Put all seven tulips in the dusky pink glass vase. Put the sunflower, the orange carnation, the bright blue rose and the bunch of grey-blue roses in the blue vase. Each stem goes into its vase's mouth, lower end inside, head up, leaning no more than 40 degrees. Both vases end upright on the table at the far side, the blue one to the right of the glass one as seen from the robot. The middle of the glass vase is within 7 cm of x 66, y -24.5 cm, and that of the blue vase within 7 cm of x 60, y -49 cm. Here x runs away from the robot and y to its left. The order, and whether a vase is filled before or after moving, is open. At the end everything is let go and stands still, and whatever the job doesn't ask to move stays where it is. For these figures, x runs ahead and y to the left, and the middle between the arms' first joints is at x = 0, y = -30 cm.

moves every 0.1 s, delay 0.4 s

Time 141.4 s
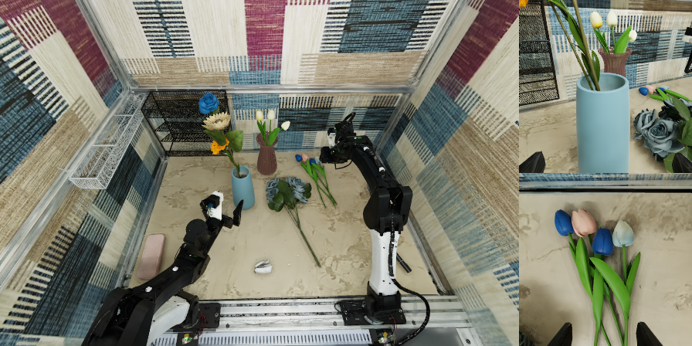C552 R574688412488586549599510508047 L474669355538501592592500462090

R504504487494499497500
R503503488494499498500
R502501490496500498500
R501499494
R500499498
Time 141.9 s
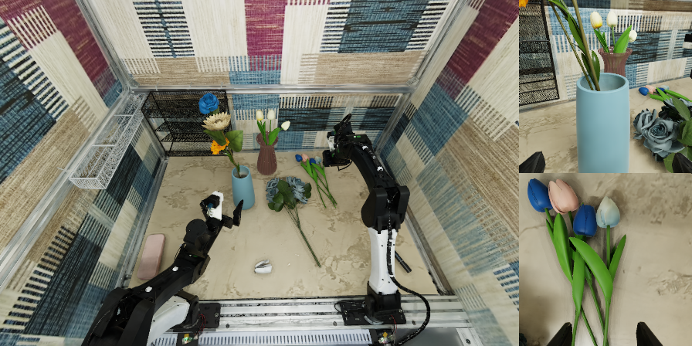C552 R578691408495591542599501510047 L474669355538501592592500462090

hold
R499498500
R499498501
R499498501
R499498501
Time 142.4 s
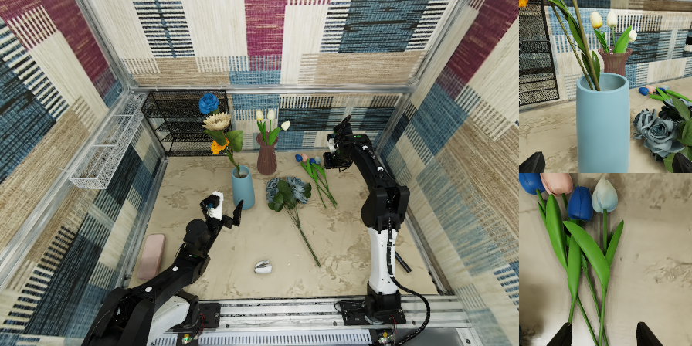C552 R578692406497593538599499510047 L474669355538501592592500462090

R499498501
R499498501
R499498501
R499498501
R498503513503499501472
R496508525505499501472
R494519545509499502485
R492535559510499502500
R493550554508499502500
R494555543505498501500
R495550529503498501500
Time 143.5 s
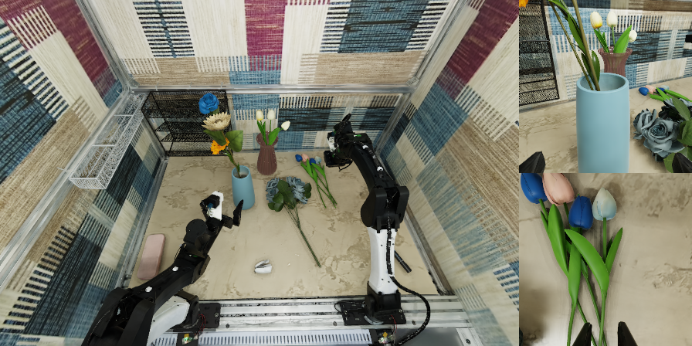C552 R578690409496591542599499510020 L474669355538501592592500462090

R495541527505498501500
R496529520505499501500
R497523515504499501500
R497521509502499501500
R498524506
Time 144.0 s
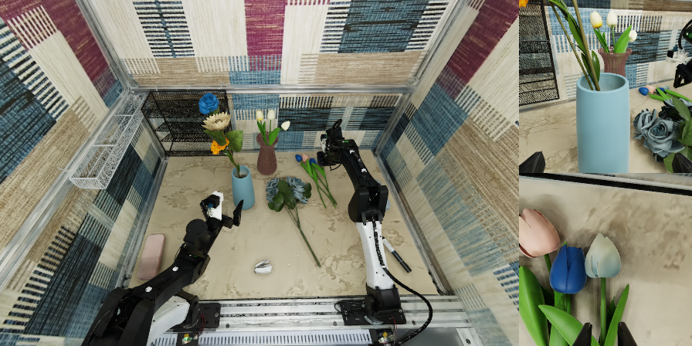C552 R576708425496588547599499511020 L474669355538501592592500462090

R498524503
R498521502
R498520501
R498519501
R498519500
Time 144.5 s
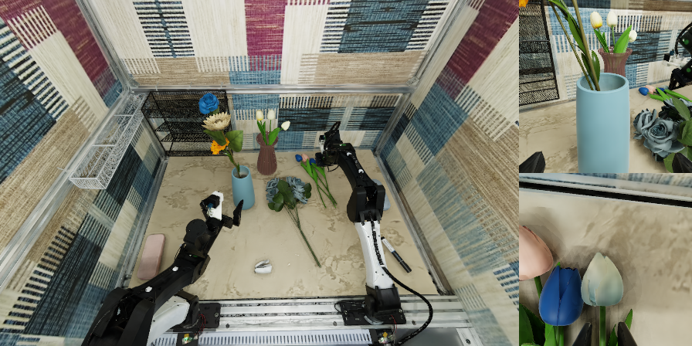C552 R576712429495585552599499511020 L474669355538501592592500462090

R498518500
R498517500
R498512499
R499504500
R499497501
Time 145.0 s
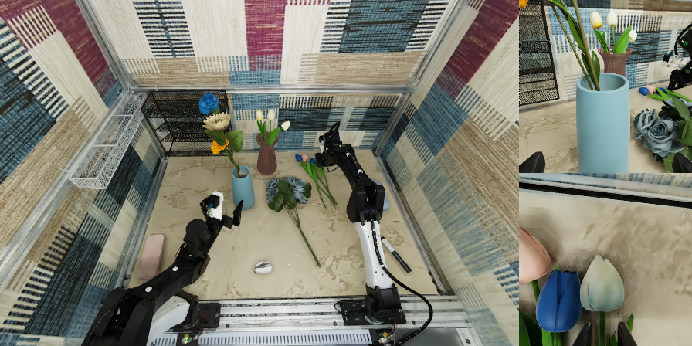C552 R576713430495585552599499511020 L474669355538501592592500462090

R500495502
R500495501
R500495501
R500495501
R500496501
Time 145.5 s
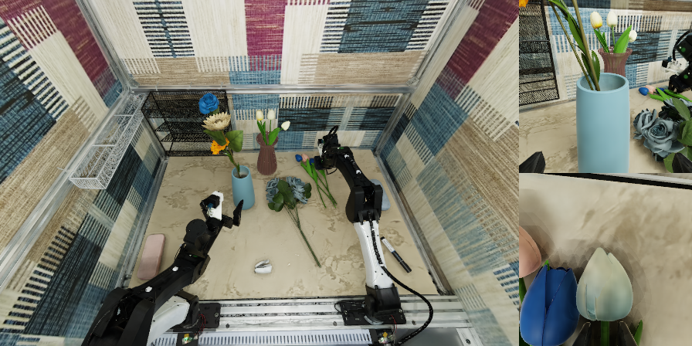C552 R576718429494587550599500511020 L474669355538501592592500462090

R500496501
R500496501
R500496500
R500498500
hold
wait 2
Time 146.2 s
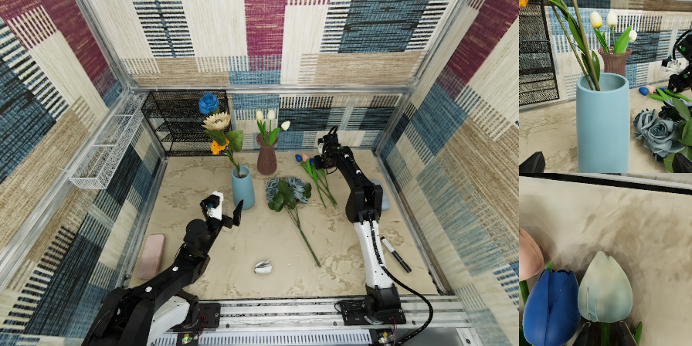C552 R576717430494586551599500511020 L474669355538501592592500462090

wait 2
R500500499500500500479
R501500499500500500479
R501500499500500500493
hold
R500488500504500501500
R500476501508500501500
R496450502516499502498
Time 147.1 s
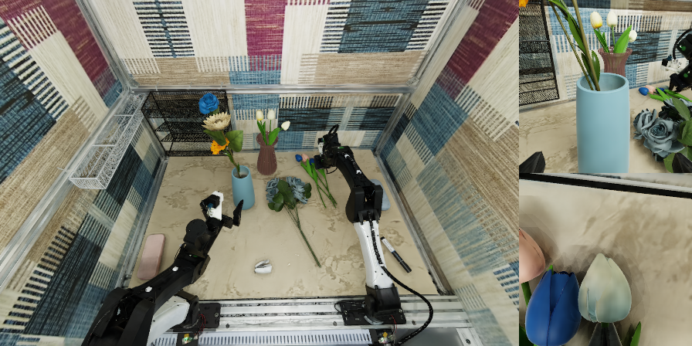C552 R576717430494586551599500511003 L474669355538501592592500462090

R493424506524499504498
R484400508529497506498
R477383510532496507498
R469382507531495508498
R465392499527495508498
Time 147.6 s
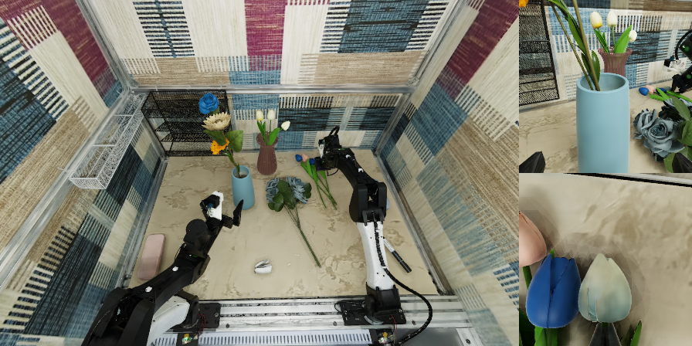C552 R576715426494585553599500512003 L474669355538501592592500462090

R464404494524495508498
R467409491522495508498
R469409489522496508498
R469405488523496509498
R468402486524495510498
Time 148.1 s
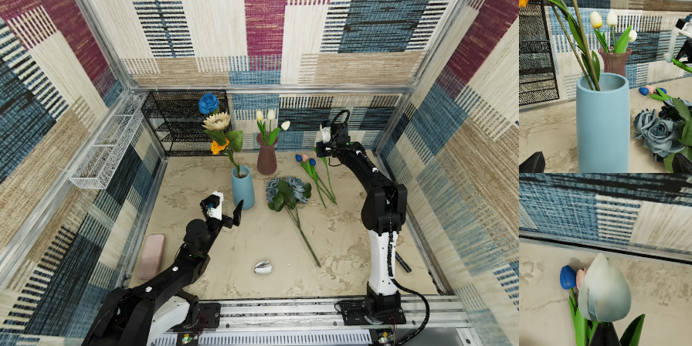C552 R566677426485563576598501518003 L474669355538501592592500462090

R466401485525495510498
R464399484528494511498
R462395482530494512498
R460391479533494513498
R460389477534494514498
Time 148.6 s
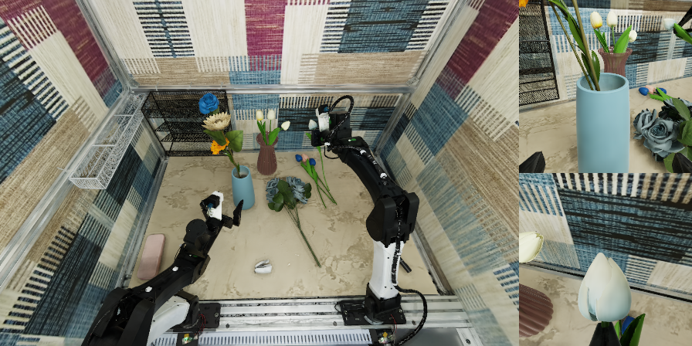C552 R555653422476547585597503525003 L474669355538501592592500462090

R459389475536494515498
R460388473538494516498
R462391472540495517498
R464391472542495518498
R472407481545497521498
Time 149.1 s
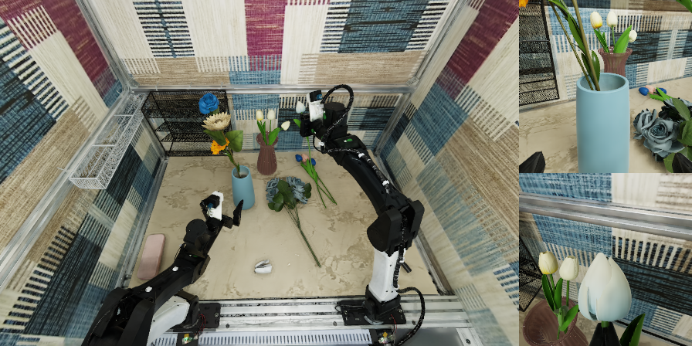C552 R537628416463521591593503537003 L474669355538501592592500462090

R478428492546498522498
R487463504539501520498
R493484510532502518498
R500485502522502514498
R507474491517501511498
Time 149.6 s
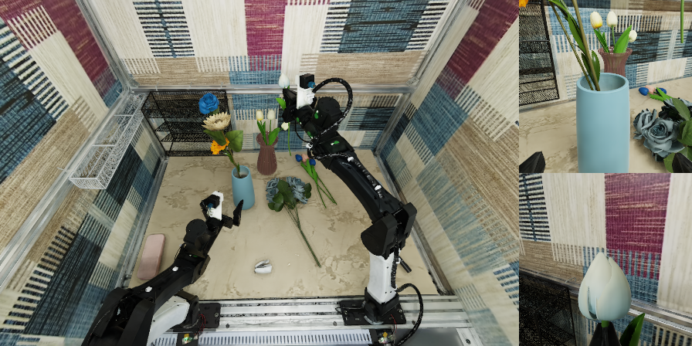C552 R519596408453474585588500548003 L474669355538501592592500462090

R511465483514501509498
R510466483512501508498
R509473487509501506498
R507478489507501505498
R505484492505501504498
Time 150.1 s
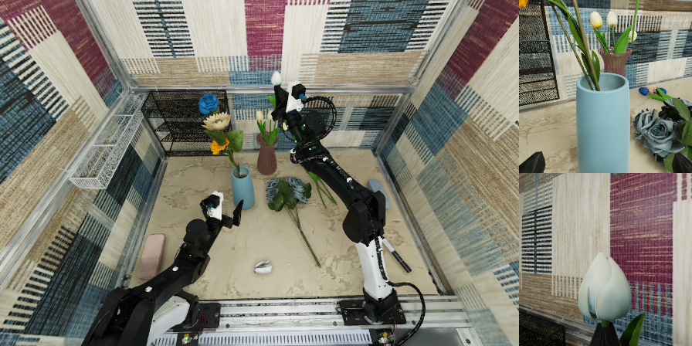C552 R514597415458449575588499548003 L474669355538501592592500462090

R503491495502501503498
R501496498
hold
hold
hold
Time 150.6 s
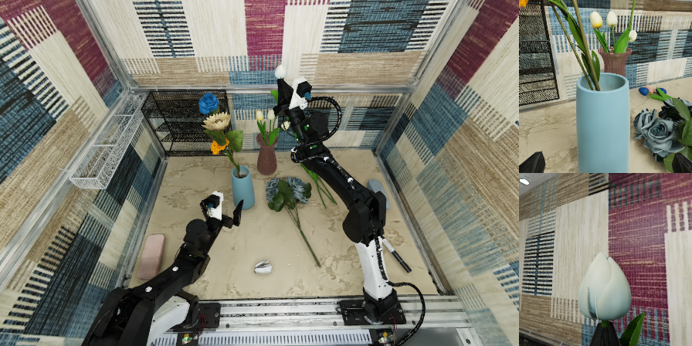C552 R516590411461440571588499547003 L474669355538501592592500462090

hold
R497507505500500500498
R495512509501500500498
R490523517502500500498
R485538526
R480553535496499497498
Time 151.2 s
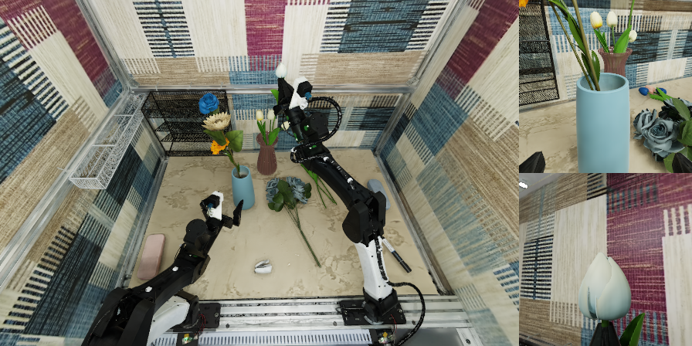C552 R516590411462440571588500547002 L474669355538501592592500462090

R479559537492499495498
R481559533490500494498
R484558529490500494498
R486564526490500494498
R486575525489499494498
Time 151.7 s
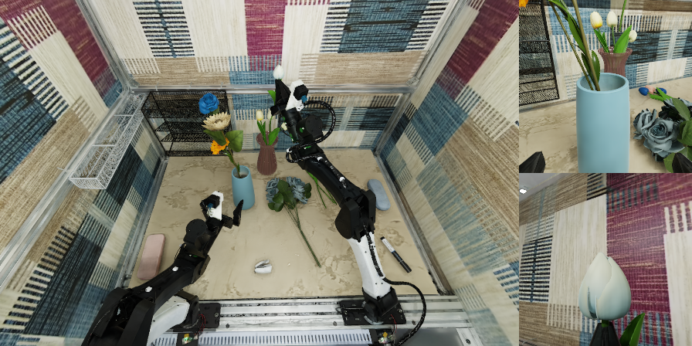C552 R513597417463438569588500547002 L474669355538501592592500462090

R485586527487499492498
R485589528485500491498
R485585528483500490498
R486582527482500489498
R488576523483500490498
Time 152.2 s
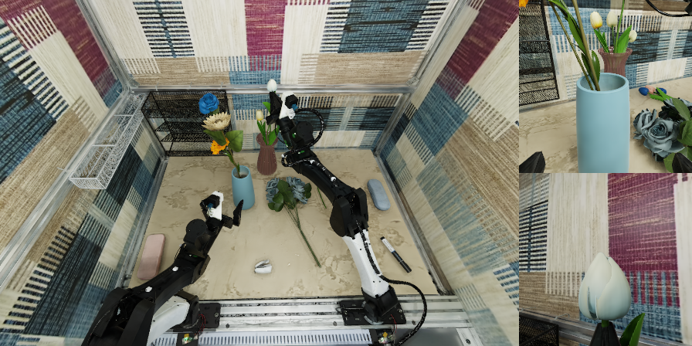C552 R510611423461446574588500547002 L474669355538501592592500462090

R490574520485500491498
R492568516488500493498
R494561513491500494498
R496551510493500495498
R497540508495500496498
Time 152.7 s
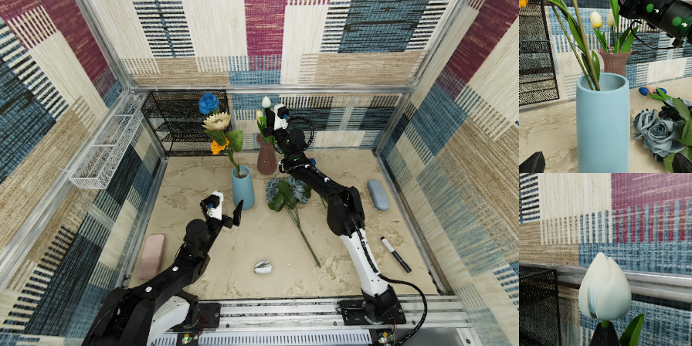C552 R506631429457461581588500547002 L474669355538501592592500462090

R498531506496500497498
R498528506497500498498
R498528506497500498498
R498528506497500498498
R499526505497500498498
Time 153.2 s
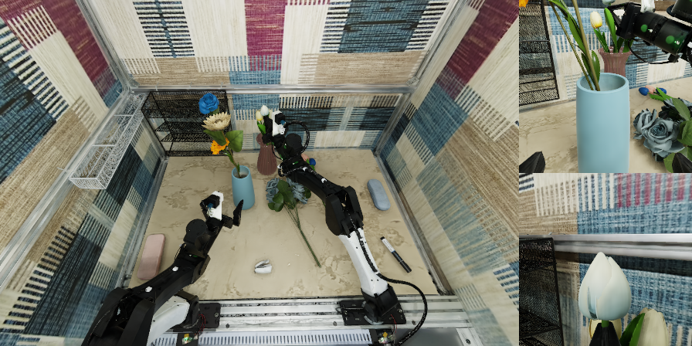C552 R505641431455467583588500547002 L474669355538501592592500462090

R499518504497500498498
R501507502
R501497500
R501495499
R501495499
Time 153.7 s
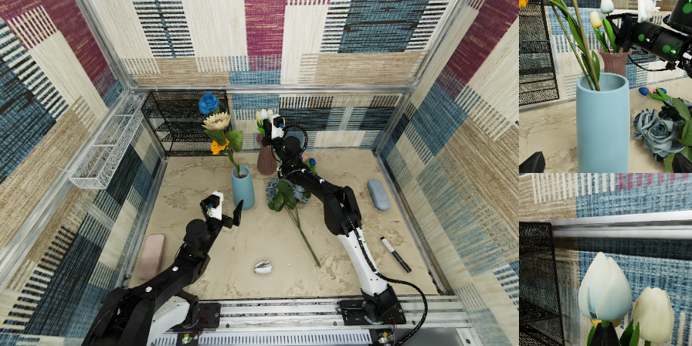C552 R504649432455471584588500547002 L474669355538501592592500462090

R501495499
R501495499
R500495499
R500495499
R500495499
R501496499
R501496499
R501493499501500500540
R501491499501500500540
R501486498501500500533
R501482498501500501507
R506479489
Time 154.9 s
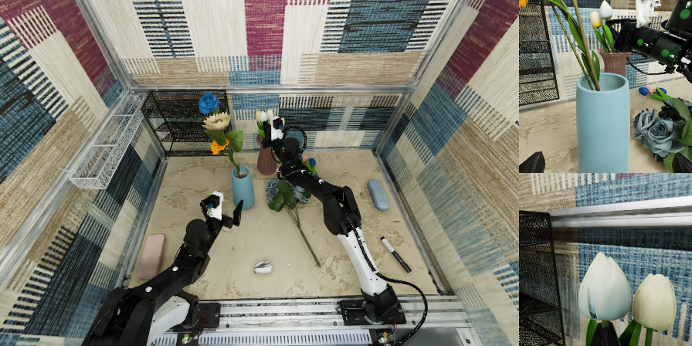C552 R504650433455472585588500547009 L474669355538501592592500462090

R511475480
R520469463
R527457450504500503500
R535453442505500503500
R540453441504501503500
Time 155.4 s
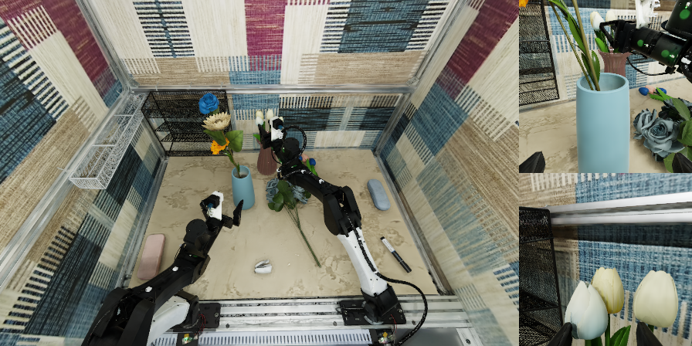C552 R505651432454474585588500547047 L474669355538501592592500462090

R548480457493503500500
R554510474481505495500
R559542495469508491500
R560568507459509487500
R556584510454509486500
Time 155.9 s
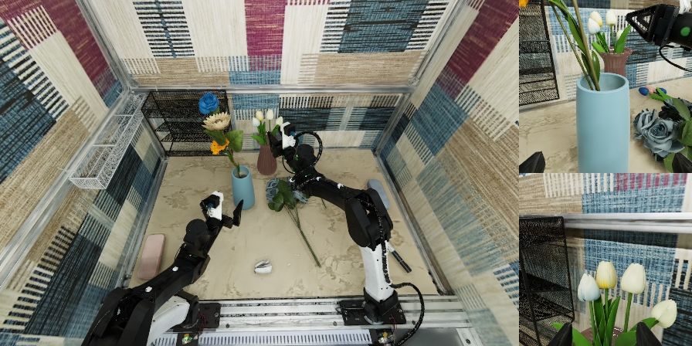C552 R515645413454480586588500547047 L474669355538501592592500462090

R554592507450508485500
R553587504450507486500
R553581502451507487500
R553590501449507486500
R554603496446507485500
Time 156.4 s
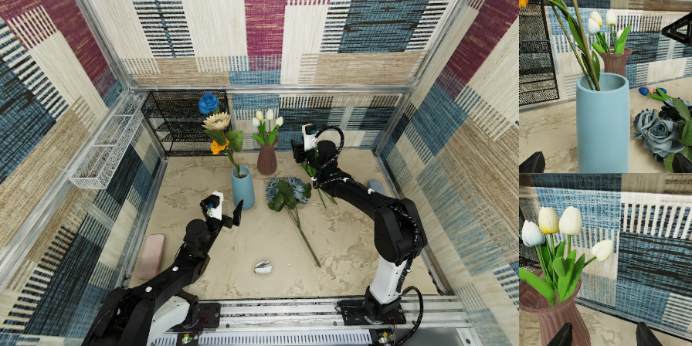C552 R542661411467523592594502533047 L474669355538501592592500462090

R546595489451506487500
R539581483457505489500
R524554479470502493500
R512531482481500495500
R505519483488500497500
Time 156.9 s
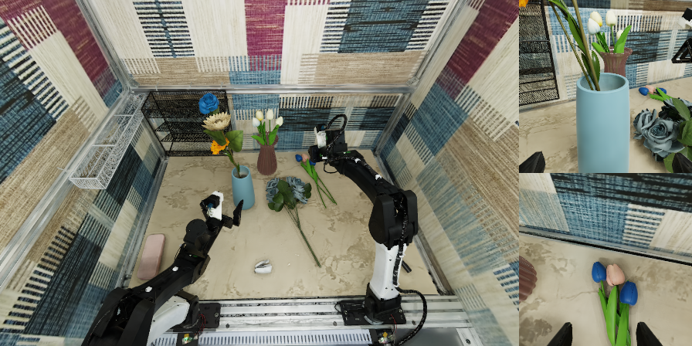C552 R562680417483565574598502521047 L474669355538501592592500462090

R502513490492500498500
R502511494494500499500
R501510495495500499500
R501510496496500500500
R501511497496500500500
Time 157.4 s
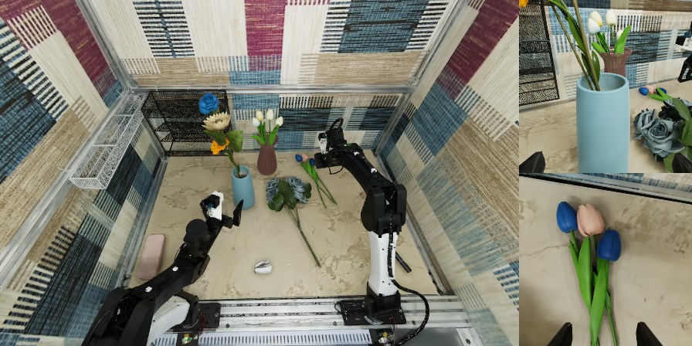C552 R569694413490583554598500517047 L474669355538501592592500462090

R500508498
R500504500
hold
R500496502
R500497501
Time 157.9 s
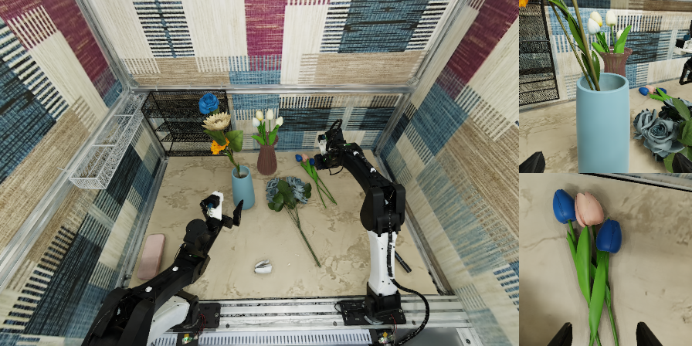C552 R569696412491586550598500517047 L474669355538501592592500462090

R500498501
hold
hold
R499504508500503500472
R498510515499507500472
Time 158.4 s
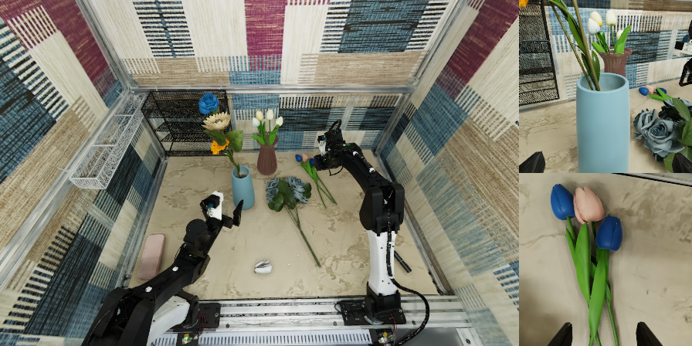C552 R569697412491586550598500517047 L474669355538501592592500462090

R497519524497511500485
R497529525495515500500
R498535520494515499500
R498538512493514499500
R498532503494510499500
R497525500495507499500
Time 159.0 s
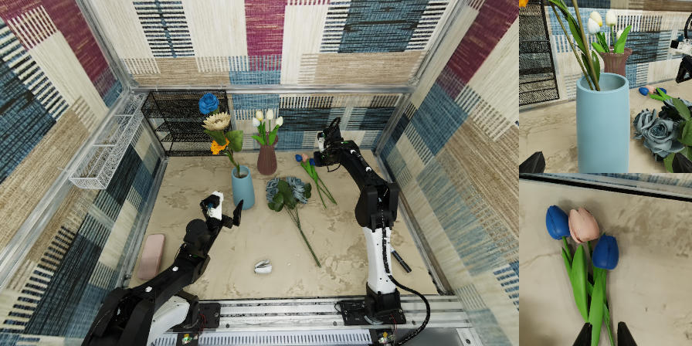C552 R569698419493585552599501512020 L474669355538501592592500462090

R498520497496504498500
R498517501498503498500
R498516499498502498500
R498515500
R500511499
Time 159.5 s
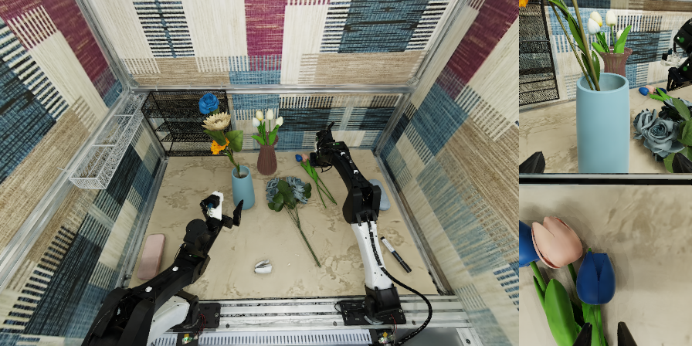C552 R569710425498588548600502501020 L474669355538501592592500462090

R504509499
R505511500
R504509500
R504509498
R504510497
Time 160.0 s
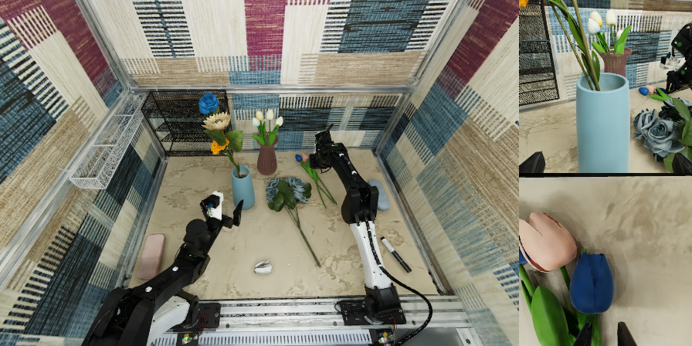C552 R569714425499588547600501500020 L474669355538501592592500462090

R504506496
R503496501
R503495501
R503495500
R503495500
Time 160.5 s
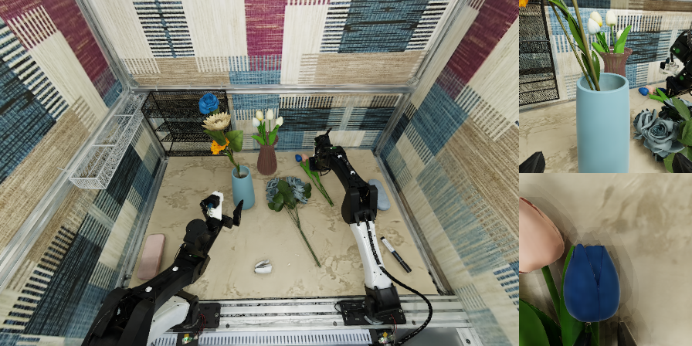C552 R570718425499589545600501500020 L474669355538501592592500462090

R502495499
R502495499
R502496499
R502495499
R502496499
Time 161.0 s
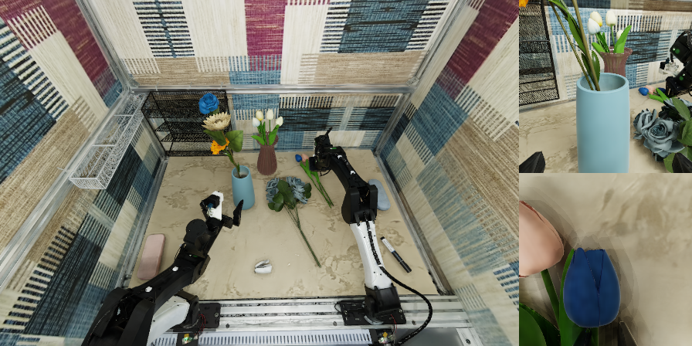C552 R570718425499589546600501500020 L474669355538501592592500462090

R501496499
R500496499
R500496499
R500496500
R499496500
